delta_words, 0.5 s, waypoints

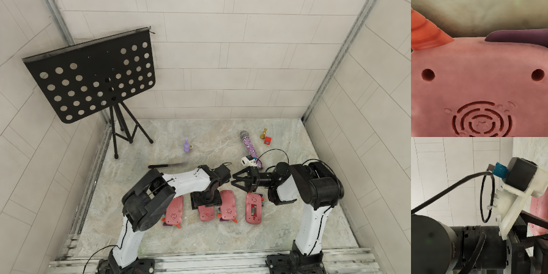R 144 764 401, -100 2 -3, 2 100 -3, 51. L 27 882 341, 0 100 -1, 98 0 18, 68. Camera 902, 2 78 63, 100 -3 0

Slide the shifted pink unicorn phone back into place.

R right 0 open 1 L left 15 up 2 near 13 cw 3 close 11
